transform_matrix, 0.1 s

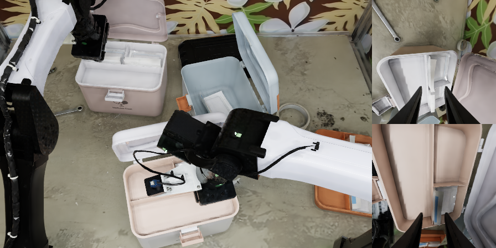R 167 -26 163, 21 12 -97, 95 21 23, 42. L 515 210 174, 35 -4 -93, 93 -12 36, 42. Camera -98 16 789, 54 -2 -84, -3 -100 0
right matrix: -0.233 0.950 0.210 0.167 0.970 0.211 0.122 -0.026 0.071 0.232 -0.970 0.163; gripper: 0.042
left matrix: 0.129 0.926 0.355 0.515 0.992 -0.121 -0.043 0.210 0.003 0.357 -0.934 0.174; gripper: 0.042

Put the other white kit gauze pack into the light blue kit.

right matrix: -0.217 0.950 0.223 0.173 0.975 0.199 0.102 -0.028 0.053 0.239 -0.970 0.156
left matrix: 0.130 0.926 0.355 0.515 0.992 -0.123 -0.042 0.210 0.004 0.357 -0.934 0.174
